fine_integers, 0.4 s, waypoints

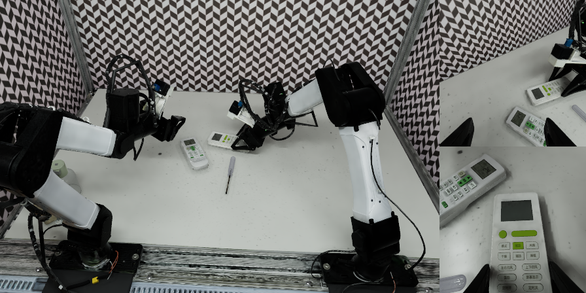R 418 -12 24, 16 72 -67, 96 -27 -7, 55. L 349 175 170, 84 -46 -29, -51 -85 -15, 70. Camera -393 4 707, 75 4 -66, 5 -100 0
41849,-1199,2433,-19917,-14599,-8192,5451,34897,17531,16984,22475,-7642,17335,7037

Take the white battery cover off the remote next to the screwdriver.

40743,-1551,6540,-20958,-11693,-5735,1291,34005,15181,17139,22502,-9088,16322,7010
